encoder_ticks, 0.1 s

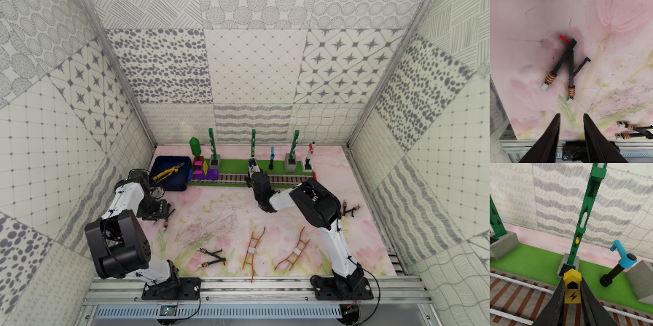R joints 40 131 71 47 32 -6, 497 -3 88, 97 12 -21, 17 -96 21, 22. L joints 21 87 59 -60 1 17, 241 394 87, 5 -3 -100, 8 -100 3, 33. Camera -135 44 878, 64 0 -76, 0 -100 0
2500,3537,2850,2578,2415,1983,22,2293,3033,2715,1367,2060,2241,33

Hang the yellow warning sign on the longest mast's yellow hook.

2516,3615,2936,2716,2515,2032,0,2293,3033,2715,1367,2060,2241,33
